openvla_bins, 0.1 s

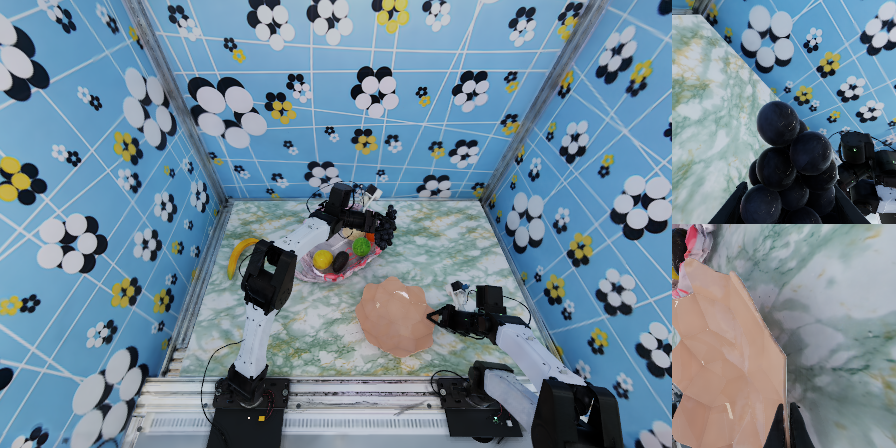R 294 287 848, -61 15 78, 73 47 49, 3. L 163 4 867, 97 16 18, 18 2 -98, 53. Camera 888, -1 -64 -77

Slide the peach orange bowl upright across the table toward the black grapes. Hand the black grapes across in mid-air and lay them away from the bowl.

128 128 128 127 127 128 0 128 128 128 128 128 128 34
